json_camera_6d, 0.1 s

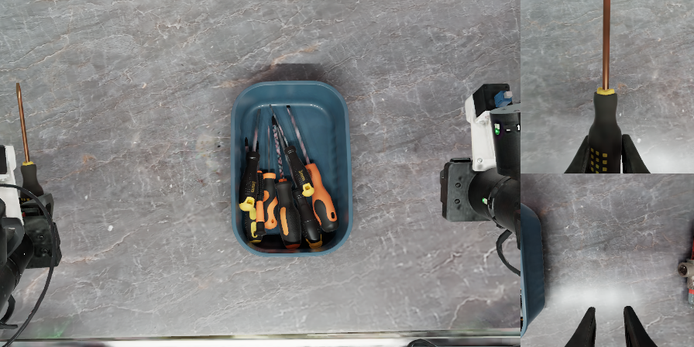R 249 5 661, -6 -18 98, 100 -3 5, 28. L -283 39 655, -6 -46 88, 100 -6 4, 27. Camera 777, 0 -16 -99
{"right": {"position": [0.249, 0.005, 0.661], "rotation": [-0.017, -0.984, -0.177, 0.998, -0.027, 0.054], "gripper": 0.028}, "left": {"position": [-0.283, 0.039, 0.655], "rotation": [-0.035, -0.884, -0.467, 0.998, -0.059, 0.038], "gripper": 0.027}}

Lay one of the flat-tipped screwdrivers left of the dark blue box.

{"right": {"position": [0.249, 0.005, 0.661], "rotation": [-0.018, -0.984, -0.175, 0.998, -0.028, 0.054], "gripper": 0.028}, "left": {"position": [-0.314, 0.032, 0.663], "rotation": [0.014, -0.852, -0.523, 0.999, -0.012, 0.047], "gripper": 0.000}}
